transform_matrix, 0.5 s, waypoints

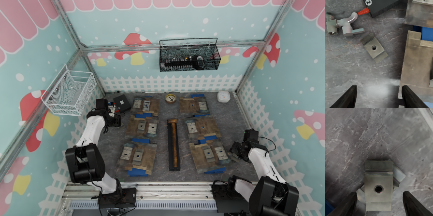R 196 -404 52, 26 -22 -94, -62 -78 1, 67. L 386 352 139, 41 0 -91, 1 -100 0, 67. Camera -94 45 906, 61 0 -80, -3 -100 -2
right matrix: 0.738 -0.624 0.256 0.196 -0.585 -0.781 -0.217 -0.404 0.335 0.011 -0.942 0.052; gripper: 0.067
left matrix: 0.914 0.008 0.406 0.386 0.009 -1.000 -0.001 0.352 0.406 0.005 -0.914 0.139; gripper: 0.067

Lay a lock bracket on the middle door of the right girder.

right matrix: 0.736 -0.628 0.253 0.198 -0.590 -0.778 -0.214 -0.404 0.332 0.008 -0.943 0.033
left matrix: 0.914 0.010 0.405 0.386 0.010 -1.000 0.000 0.352 0.405 0.004 -0.914 0.139
